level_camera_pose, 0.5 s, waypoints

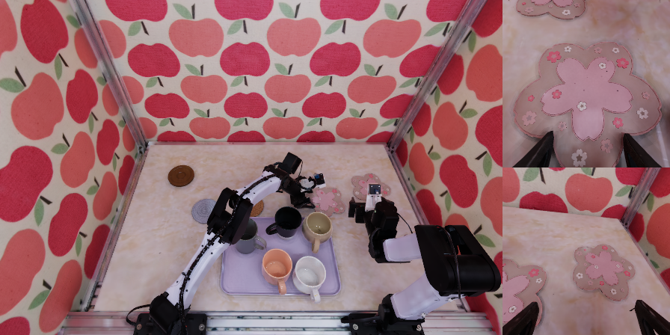R 414 790 508, 20 35 92, 97 -18 -14, 93. L 234 864 565, 75 66 -3, -1 -3 -100, 66. Camera 882, 0 77 64, 100 0 0
R604698377520535592597482486093 L559716391575566497499497400066

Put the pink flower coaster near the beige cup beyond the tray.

R604697377 L538704399574567512516500401062
